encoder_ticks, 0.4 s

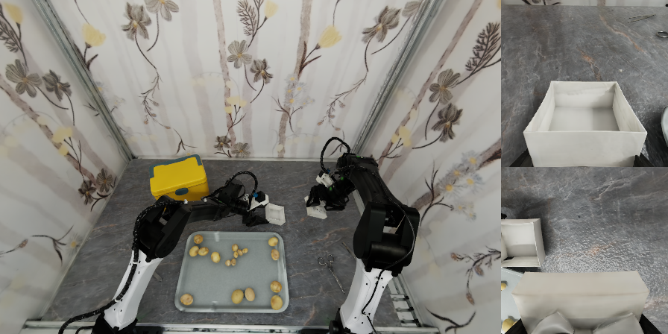R joints -10 118 102 -75 -23 -10, 397 -301 117, 3 39 -92, 1 -92 -39, 72. L joints -32 140 92 9 49 31, 410 -112 31, -1 -90 -43, -100 0 1, 68. Camera -44 -50 803, 68 0 -73, 1 -100 1
1938,3392,3205,1193,1788,1935,72,1681,3643,3092,2154,2611,2396,68

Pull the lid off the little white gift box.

1938,3392,3194,1184,1768,1930,69,1684,3650,3076,2172,2604,2391,80
